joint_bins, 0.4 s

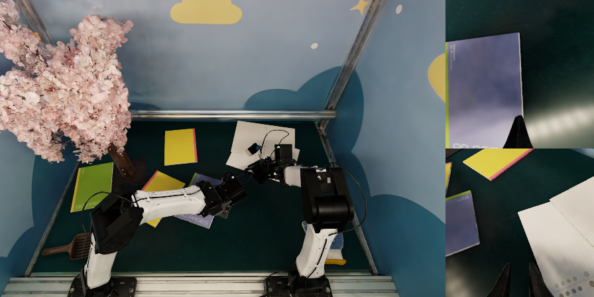R joints 3 110 57 3 -38 -29, 431 -178 63, 48 64 -60, 75 -65 -10, 22. L joints -60 118 85 -39 -24 -33, 281 -49 61, 49 -3 -87, -37 -91 -18, 0. Camera -130 -63 885, 63 -1 -78, 0 -100 1

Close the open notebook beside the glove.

115 136 151 112 145 150 93 138 142 139 135 153 138 0
